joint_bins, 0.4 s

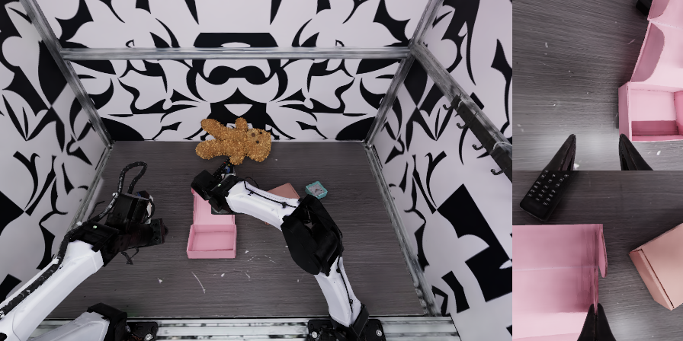R joints 50 122 99 -50 26 47, 367 11 101, 51 -9 -86, -4 -100 8, 1. L joints -20 59 41 -39 -2 -25, 252 221 132, 49 -15 -86, 6 -98 20, 42. Camera -120 -52 878, 63 -2 -78, -1 -100 1

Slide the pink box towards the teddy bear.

131 114 82 201 159 108 0 162 140 128 148 176 204 121
